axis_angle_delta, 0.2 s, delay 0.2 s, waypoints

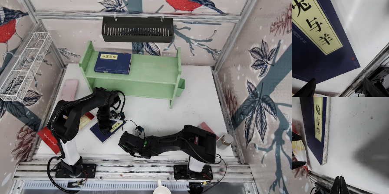R 138 76 50, 35 59 -73, -38 -62 -68, 0. L 216 184 61, -34 14 -93, -89 -36 27, 74. Camera -163 -42 978, 55 -1 -84, 1 -100 2

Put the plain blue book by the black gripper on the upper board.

right position: 2.3 2.7 0.3; rotation: 0.56 -0.26 0.78 7.2
left position: 2.4 2.3 0.1; rotation: -0.52 -0.14 -0.85 0.5; gripper: 9.0
